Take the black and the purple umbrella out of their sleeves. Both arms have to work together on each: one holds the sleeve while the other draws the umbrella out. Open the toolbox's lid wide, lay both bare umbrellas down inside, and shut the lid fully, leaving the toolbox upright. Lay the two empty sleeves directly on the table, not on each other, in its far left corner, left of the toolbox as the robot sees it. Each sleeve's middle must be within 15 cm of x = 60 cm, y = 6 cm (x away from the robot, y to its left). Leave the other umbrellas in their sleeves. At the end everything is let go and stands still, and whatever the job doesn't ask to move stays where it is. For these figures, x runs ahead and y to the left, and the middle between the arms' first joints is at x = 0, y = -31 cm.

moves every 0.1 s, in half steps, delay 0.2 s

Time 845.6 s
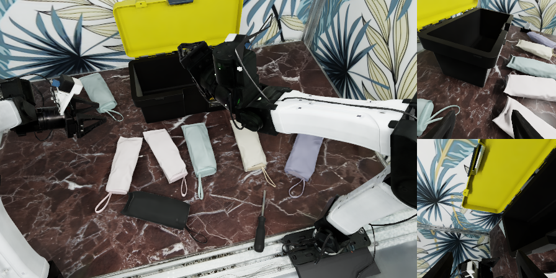C556 R487610379443520579542591507071 L424650373582537544552488415073

R503558433501468461505 L477418484528508496520
R506570423500462455500 L482420490526508496511
R505572419501458453500 L489422495526508494500
R504570421501458451500 L500426502526508494500
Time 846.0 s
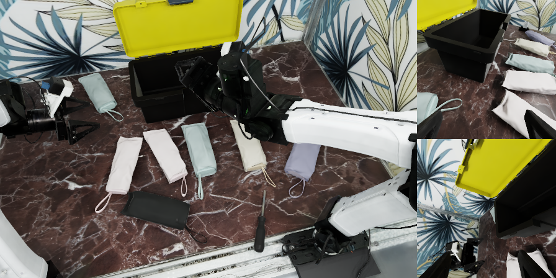C556 R487615369434529569554582517075 L419648370582537545551490415093

R504574421499458451500 L505430503524508493500
R506576421500456449500 L504432507524506493500
R510578422500456449500 L502432509522504493500
R512576425500456449500 L502438509522504495500
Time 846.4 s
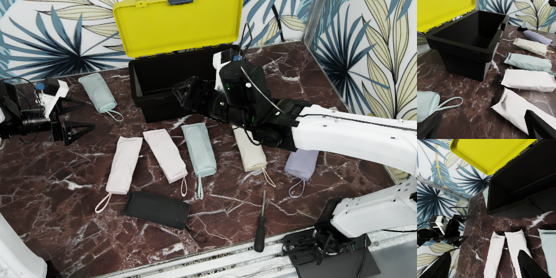C556 R486622359429542556565570531075 L420646370583535544550491414093

R512570423501456451500 L501448504517504496500
R512564425501456451500 L501458502515502499500
R511554427503456453500 L500472500508500500500
R510548430504456456500 L500488498
